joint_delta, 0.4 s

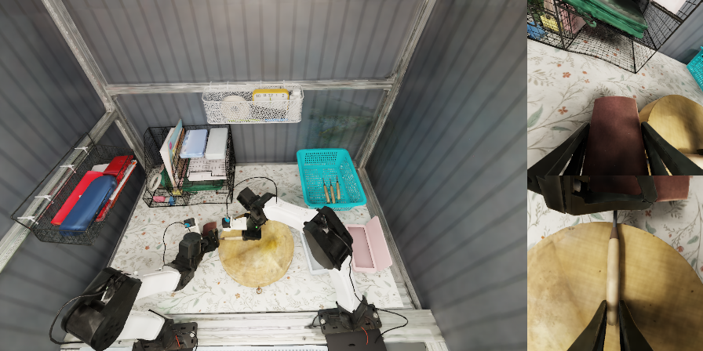R joints 40 119 91 -47 -19 -45, 304 31 62, -5 41 -91, 100 -3 -7, 14. L joints -26 83 19 34 -14 -30, 334 185 60, 85 -15 -51, 3 -94 33, 66. Camera -100 -36 899, 65 -3 -76, -8 -100 -3

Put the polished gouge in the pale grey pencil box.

R502527490492519496486 L527574552493511505484
